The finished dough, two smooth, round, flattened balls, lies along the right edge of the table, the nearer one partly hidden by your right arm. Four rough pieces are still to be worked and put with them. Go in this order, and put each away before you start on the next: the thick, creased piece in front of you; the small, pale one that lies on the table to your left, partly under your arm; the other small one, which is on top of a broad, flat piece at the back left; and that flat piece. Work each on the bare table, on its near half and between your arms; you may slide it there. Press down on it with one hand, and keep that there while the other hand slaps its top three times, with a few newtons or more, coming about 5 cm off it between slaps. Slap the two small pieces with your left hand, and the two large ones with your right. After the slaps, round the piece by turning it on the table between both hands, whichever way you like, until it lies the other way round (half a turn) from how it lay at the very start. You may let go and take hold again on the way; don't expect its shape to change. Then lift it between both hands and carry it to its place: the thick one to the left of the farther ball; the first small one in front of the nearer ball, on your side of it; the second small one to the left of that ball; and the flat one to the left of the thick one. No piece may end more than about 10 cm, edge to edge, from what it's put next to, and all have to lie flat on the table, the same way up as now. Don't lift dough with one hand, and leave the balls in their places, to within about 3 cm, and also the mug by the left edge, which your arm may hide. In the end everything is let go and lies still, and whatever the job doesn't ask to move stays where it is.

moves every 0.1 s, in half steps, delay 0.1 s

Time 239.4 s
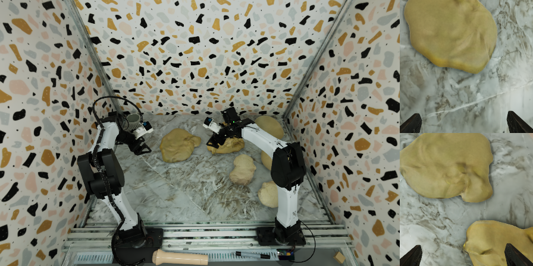C550 R517684394445577531546497589086 L437684379550583525556491417086

hold
hold
hold
hold
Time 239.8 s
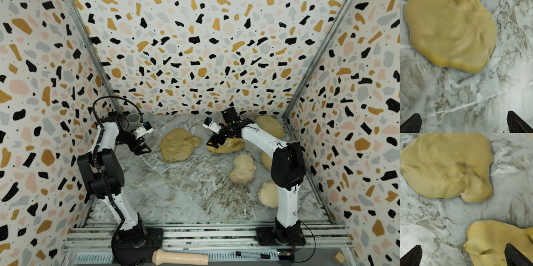C550 R517684394445577531546497589086 L437684379550583525556491417086

done
